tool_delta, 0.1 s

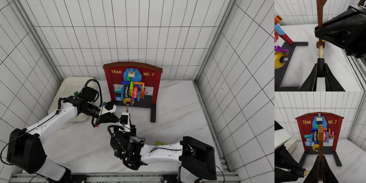R -46 632 369, 11 1 99, 99 1 -11, 6. L -116 679 377, 85 51 -11, -12 -2 -99, 17. Camera 880, 0 76 64, 100 0 0

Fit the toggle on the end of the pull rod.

R500500500500500500494 L504500504500501500483
